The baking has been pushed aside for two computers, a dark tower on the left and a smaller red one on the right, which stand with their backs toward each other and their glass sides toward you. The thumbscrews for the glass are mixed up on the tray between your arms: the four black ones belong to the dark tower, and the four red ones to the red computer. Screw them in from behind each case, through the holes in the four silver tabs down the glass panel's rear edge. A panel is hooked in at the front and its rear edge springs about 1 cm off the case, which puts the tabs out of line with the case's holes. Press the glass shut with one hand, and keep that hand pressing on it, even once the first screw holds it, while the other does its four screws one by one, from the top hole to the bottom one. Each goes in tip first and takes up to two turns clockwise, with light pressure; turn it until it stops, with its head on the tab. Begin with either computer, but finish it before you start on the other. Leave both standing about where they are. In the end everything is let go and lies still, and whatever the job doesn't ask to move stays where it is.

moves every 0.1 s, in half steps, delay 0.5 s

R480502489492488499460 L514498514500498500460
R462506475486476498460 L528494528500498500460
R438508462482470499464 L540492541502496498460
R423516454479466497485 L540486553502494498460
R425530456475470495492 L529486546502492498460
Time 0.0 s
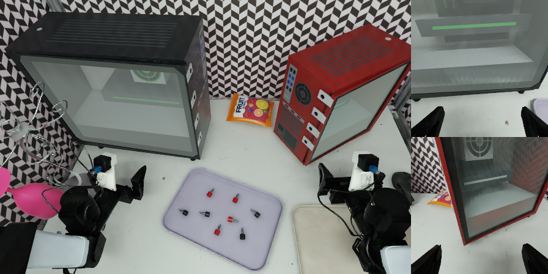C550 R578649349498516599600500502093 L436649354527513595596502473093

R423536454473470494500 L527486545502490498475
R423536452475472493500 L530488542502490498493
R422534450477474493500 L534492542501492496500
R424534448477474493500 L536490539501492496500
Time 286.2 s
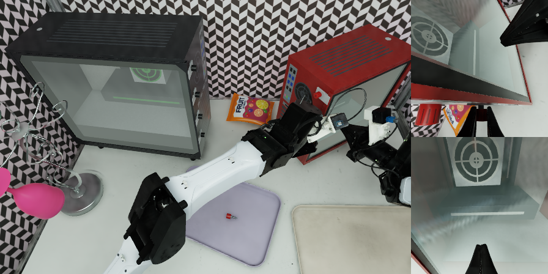C550 R586644377454510588589501546000 L559639372553550568534561429013

L502502500500500498490
hold
L502502500500500500504
hold
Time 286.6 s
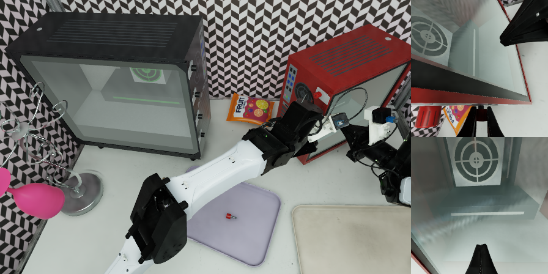C550 R586644377454510588589501546000 L559639372553551568534561428013

L502502500500500500490
hold
L502502500500500498504
L502502500500500498516
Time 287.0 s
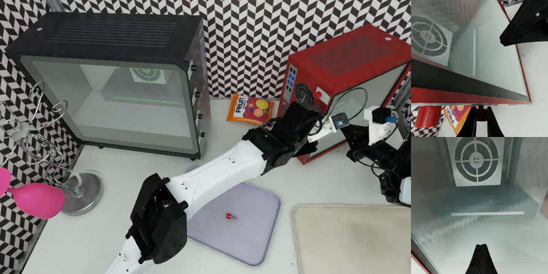C550 R586644377454510588589501546000 L559639372553551568534561428013

L502502500500500500515
L502504500500500500510
L500506498
L500506498
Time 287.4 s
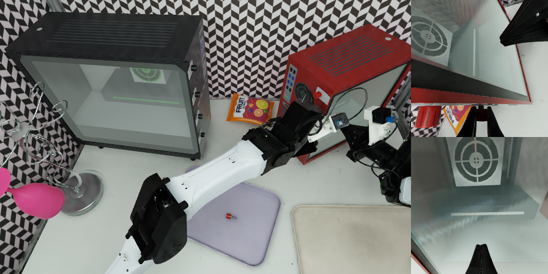C550 R586644377454510588589501546000 L559639372553551568534561428013

L500506498
L493506493498500500529
R498500502 L484506490498500500529
L486506488498502500514
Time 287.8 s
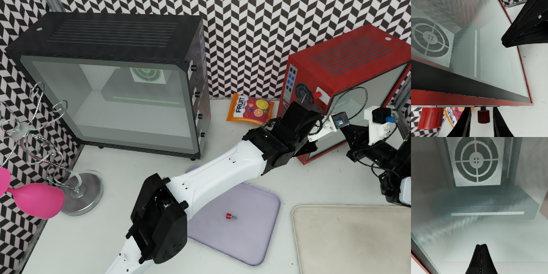C550 R586644377454510588589501546000 L559638372553550569535561429027

L484482486498506484500
L487442492499510462500
L487428494496514446500
L494412501497514436500
L495402511498512432500
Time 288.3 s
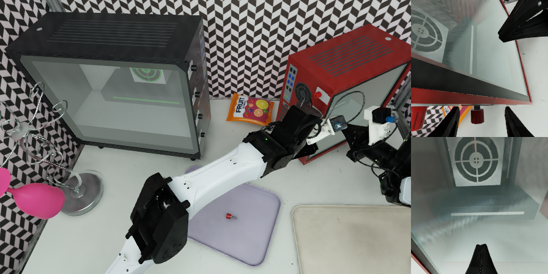C550 R586644377454510588589501546000 L558644372551552568534561428055

L499398508498514430500
L502400502498516430500
L504400499498518430500
L502400500498518430500
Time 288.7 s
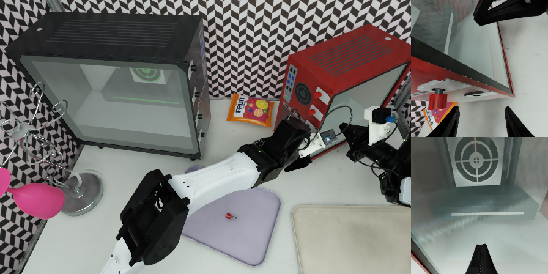C550 R586644377454510588589501546000 L557652368559552562535552422055

L500402500498518430500
L498416500496518432500
L498438498495518436500
L498462498461510435500
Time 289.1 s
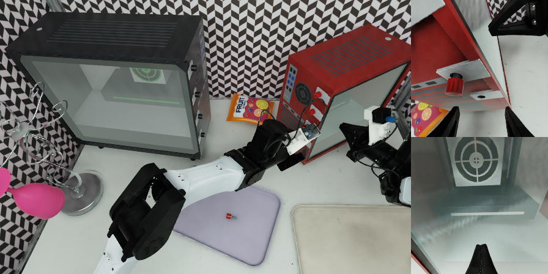C550 R586644377454510588589501546000 L556651370574537556544536418055

L495486497424506436500
L495490497396504434500
L494486499381504432500
L494490501373504433500
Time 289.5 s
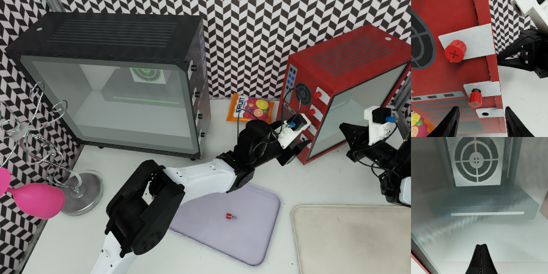C550 R586644377454510588589501546000 L557641370586512550547519414055

L494496503371504433500
L495498505369504434500
L495498505367502434500
L495498505367502432500
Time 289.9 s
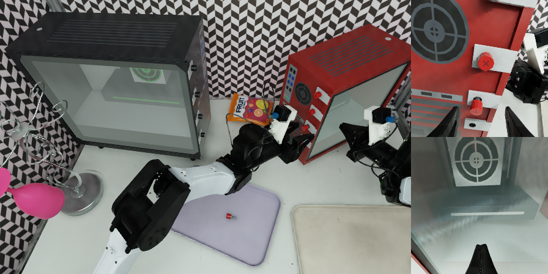C550 R586644377454510588589501546000 L558639370589500546544474414055

L495498507367502434500
L495498509367502434482
R500500502 L495498509367502434482
L497498506404502453491
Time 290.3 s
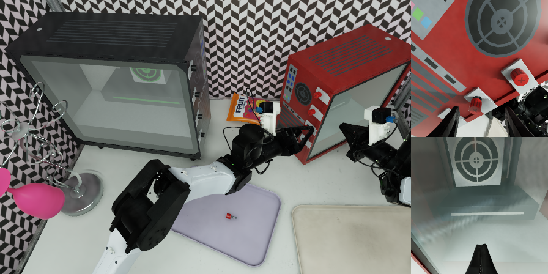C550 R586644377454510588589501546000 L558639369589499546525418449055

L497496506441500470500
L497494506470500486500
L495492509485500494500
L495490509494498497500
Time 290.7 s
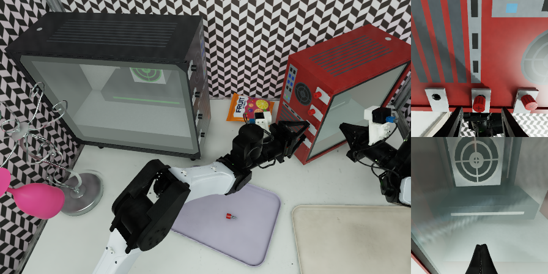C550 R586644377454510588589501546000 L558639369589500546494401510043

L497490506
L497492506
L497492506
L495492507
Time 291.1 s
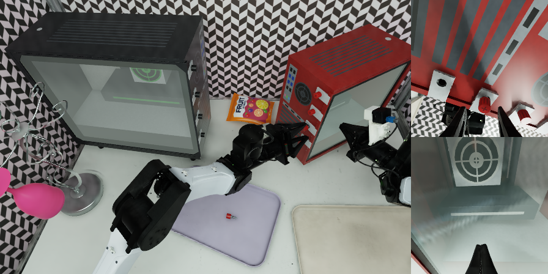C550 R586644377454510588589501546000 L559640369589500546479411540038

L495494505
L496494503
L498492500
L500492500
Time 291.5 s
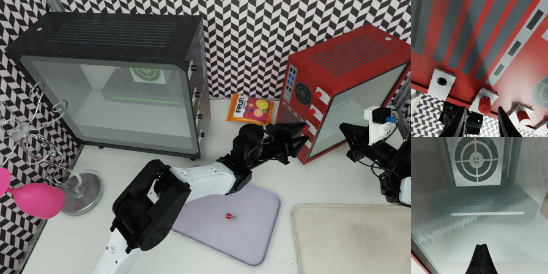C550 R586644377454510588589501546000 L559639369589500546478412543038

L500492500
L500492500
L500492500
L500492498
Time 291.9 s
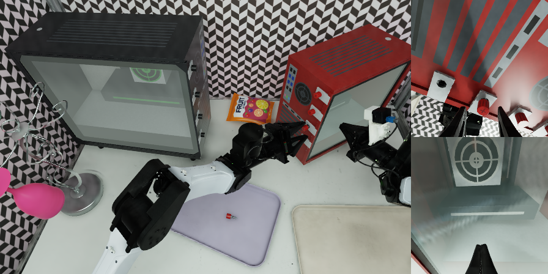C550 R586644377454510588589501546000 L558640370589501546478412543038

L500492498
L500492498
L502492500
R499500504 L503492504
R498500502 L505492505502500498494
R500500502 L505494505502502498494
R500500502 L505500505500500500491
R498500502 L505510505498500502493
L503514506498500502490
L503514504498500502493
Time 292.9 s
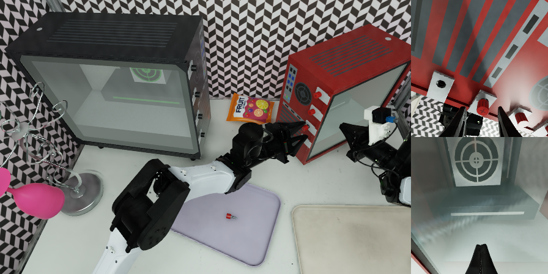C550 R586644377454510588589501546000 L558639370589501546478412542037

L503510506500500500485
L503508506500500500488
L503504510502498498495
L503502510
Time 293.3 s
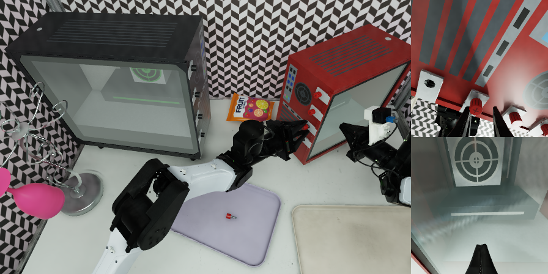C550 R586644377454510588589501546000 L559637370589500546478412542025

L505502509543498518500
L505502509584496539500
L505502509617496556504
L506500511636494566500
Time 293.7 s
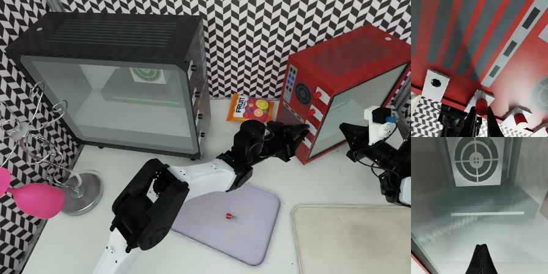C550 R586644377454510588589501546000 L559638370589502545480412543013

L504498512647494570500
L504496514651494572500
L504494512653494571500
L504492512653494571500
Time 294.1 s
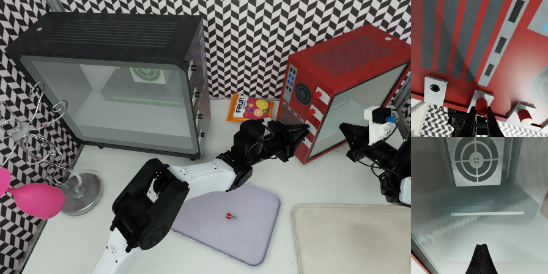C550 R586644377454510588589501546000 L559639370590502544489404525013

L506488511655494571500
L505486509655494571500
L503486510655494571500
L503484510655494571500
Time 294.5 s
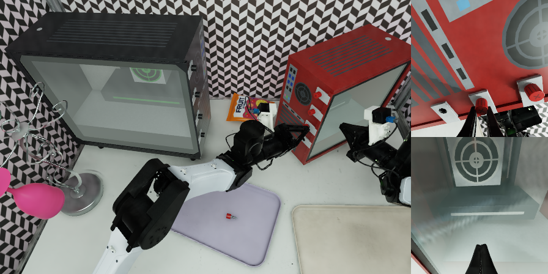C550 R586644377454510588589501546000 L559640370590502544521411460013

L503484510657494571500
L505482507655496571500
L506484503655496571500
L506484501653498571500
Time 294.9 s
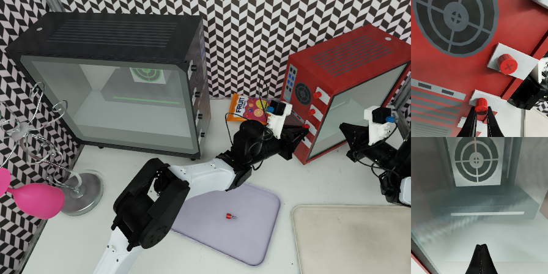C550 R586644377454510588589501546000 L559641371590503544542470414013

L508486501653498571500
L508488499651498572500
L510490497651500572500
L510492497649500572500
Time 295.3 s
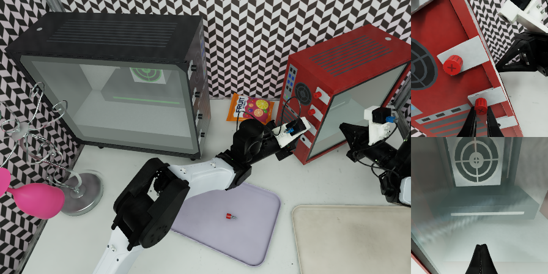C550 R586644377454510588589501546000 L558640373589503545538549422013

L509494495621500558500
L509498495589500542500
L509500493554500523524
L507502493530500512524
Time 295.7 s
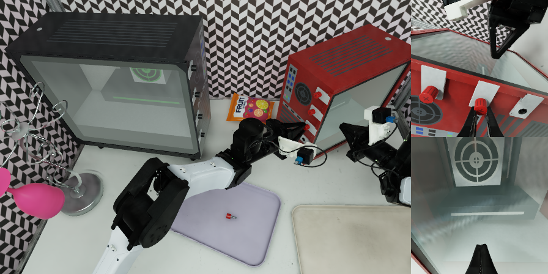C550 R586644377454510588589501546000 L558639373589502546509597478013

L507504493471502484526
L507514491419504459512
L507516491380506440506
L507518491359506429500
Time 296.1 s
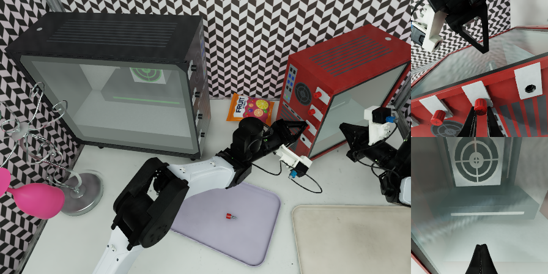C550 R586644377454510588589501546000 L558637373589502546481592533017

L507518491348506424500
L507518491343508421500
L507518489341508419500
L507518489339508420500
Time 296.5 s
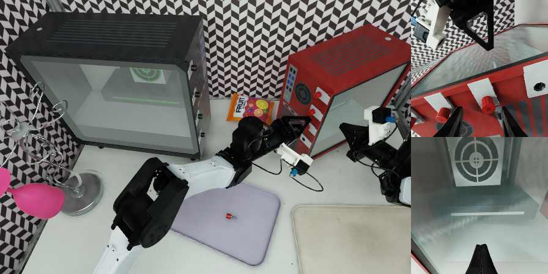C550 R586644377454510588589501546000 L558636374589499546488596525047

L507518489339508418500
L507520489339508418500
L507520489339508420500
L507520489339508420500
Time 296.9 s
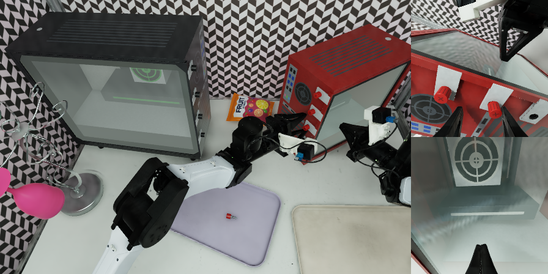C550 R586644377454510588589501546000 L558636374589498546522589460047

L507522489339508420500
L507522489337508420500
L507522489339508420500
L507522489339508420500
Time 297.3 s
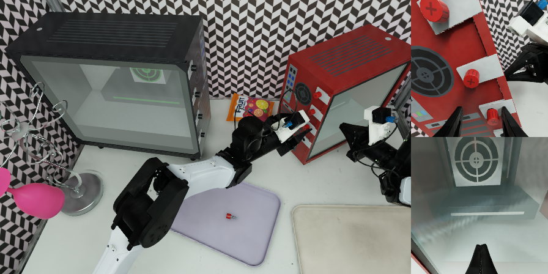C550 R586644377454510588589501546000 L558636374588497547545527415047

L507522489339508422500
L509522489339508422500
R500500502 L507522489339508422491
L507522489339508422491
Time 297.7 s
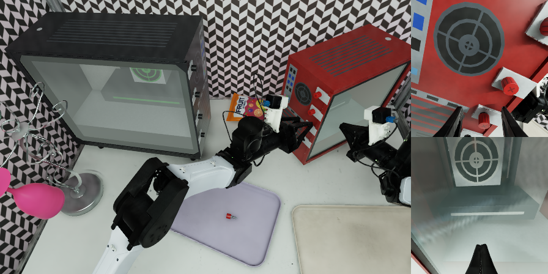C550 R586644377454510588589501546000 L558636374588497547539447425047

L509522489383508444495
L508520487424506464500
L508516487459506482500
L508514485476506489500
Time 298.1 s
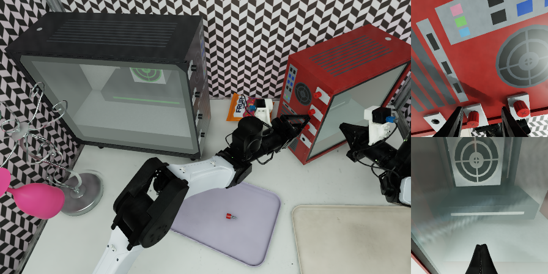C550 R586644377454510588589501546000 L558636374588498548507402483045

L508512485485506492500
L508512485489506495500
L508512485494506497500
L508512487498506498500
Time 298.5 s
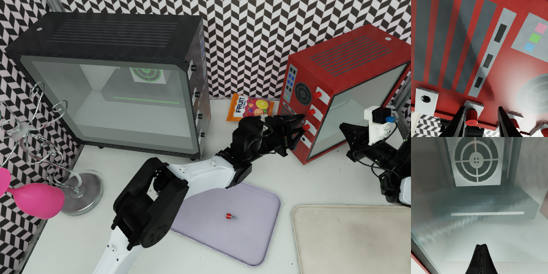C550 R586644377454510588589501546000 L558637374587500549481408534039

L508512487
L507514489
L500518498
L493522507499496504500
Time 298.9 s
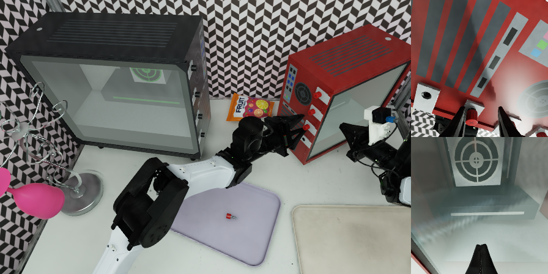C550 R586644377454510588589501546000 L558637374587500549477411541039

L493522509497496506500
L493518509497496506500
L493514509499496504500
L495510507
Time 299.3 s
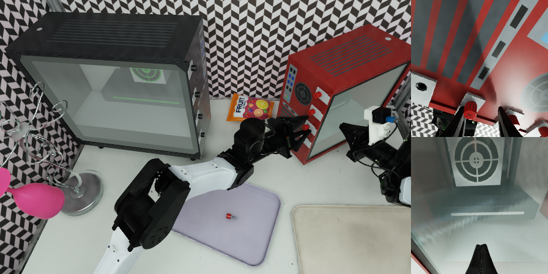C550 R586644377454510588589501546000 L560636371589497546476412541039

L499510504
L498506502
L498504502
hold
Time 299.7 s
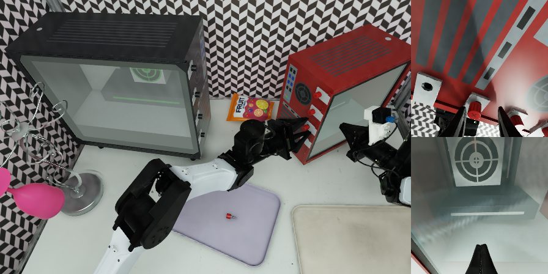C550 R586644377454510588589501546000 L560637371589498545477412542039

hold
hold
hold
L502498500500500500468
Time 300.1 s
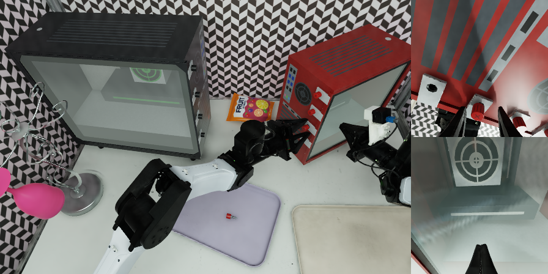C550 R586644377454510588589501546000 L560638371589499546478412542039

L502498502500500500468
L502498502500500500485
L505498503500500500493
L504498501541500520493
L505498503581498543493
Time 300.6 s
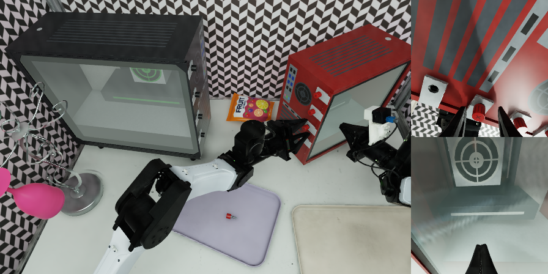C550 R586644377454510588589501546000 L560639371589500546478412542030

L505498503615498558490
L505496503633496568490
L503496504642496573490
L503496504646496574490
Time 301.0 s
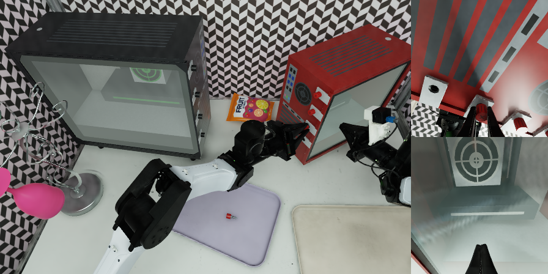C550 R586644377454510588589501546000 L560639371589500546479411540014

L503496504648496576490
L503494504650496576490
L503494504650496576490
L503492504650496578490
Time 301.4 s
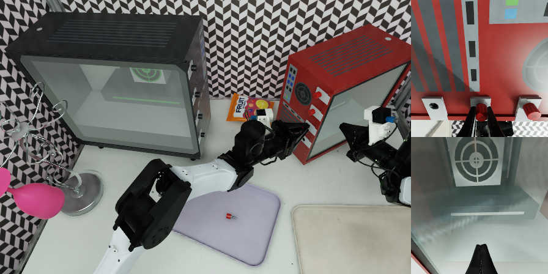C550 R586644377454510588589501546000 L560639371589500546504400491014

L503492504650496578490
L503492504650498578490
L503490504650498578490
L504490501650498576490
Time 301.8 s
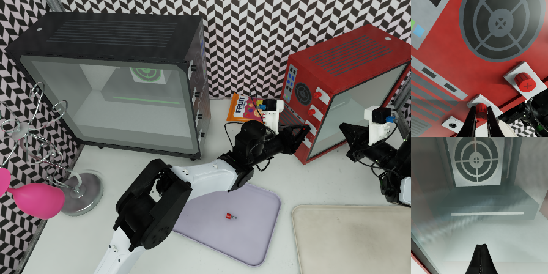C550 R586644377454510588589501546000 L560639372589500546535436431014

L504490501652500576490
L504488501652500578490
L504488499652500578490
L506490499650500578490
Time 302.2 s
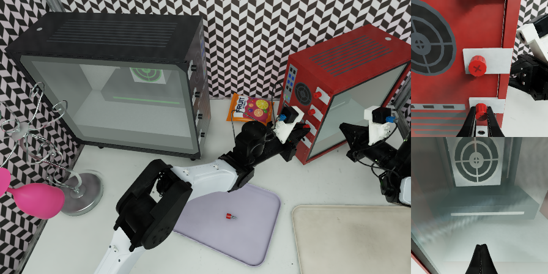C550 R586644377454510588589501546000 L560639372589500546546511412014

L506490497650502578490
L506490497648502576490
L505492495620502562490
L505494495589504546490
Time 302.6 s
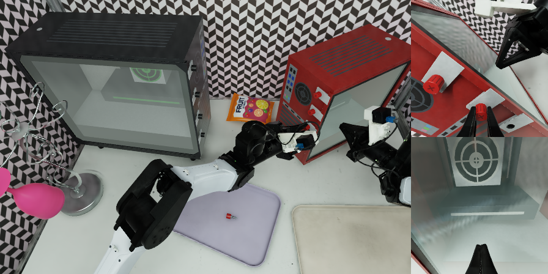C550 R586644377454510588589501546000 L559639373588501547528579446013

L505494495554504527524
L503496494531504516524
L503496494474506486530
L503496495426506460513
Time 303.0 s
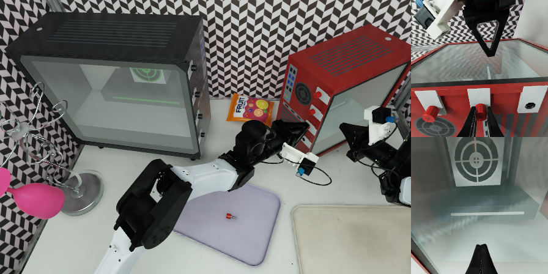C550 R586644377454510588589501546000 L559638373588501547493599512013

L503496495386506439506
L503496495367506428500
L503496495356508423500
L503496495351508420500
